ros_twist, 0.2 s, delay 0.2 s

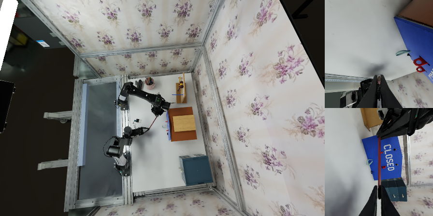R 231 -20 91, 99 14 -9, 12 -23 97, 6. L 327 91 111, -12 -39 -91, 76 -63 17, 6. Camera 352 -168 1279, 3 27 -96, 99 -11 0

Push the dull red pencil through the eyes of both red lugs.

right_twist: {linear: {x: 0.000, y: -0.005, z: 0.000}, angular: {x: 0.02, y: 0.00, z: 0.00}}
right_gripper: {position: 0.000}
left_twist: {linear: {x: -0.004, y: 0.005, z: 0.000}, angular: {x: 0.04, y: -0.01, z: 0.00}}
left_gripper: {position: 0.030}
